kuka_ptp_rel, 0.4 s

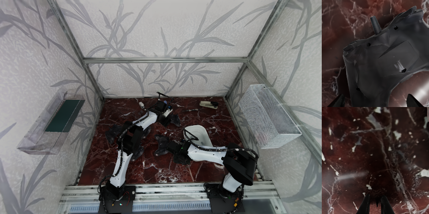R joints 56 99 54 -42 7 66, 177 -74 14, 13 -3 -99, -18 -98 0, 13. L joints -28 132 102 -32 7 13, 473 18 36, 35 -34 -88, -69 -72 0, 76. Camera -82 64 912, 62 -2 -79, -2 -100 0

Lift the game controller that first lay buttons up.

R: PTP_REL {A1 -0.43, A2 0.10, A3 -0.09, A4 0.24, A5 -0.03, A6 -0.43}
R: GRIP(12.0)
L: PTP_REL {A1 -0.01, A2 0.30, A3 -0.54, A4 0.91, A5 -0.14, A6 -0.17}
L: GRIP(69.7)
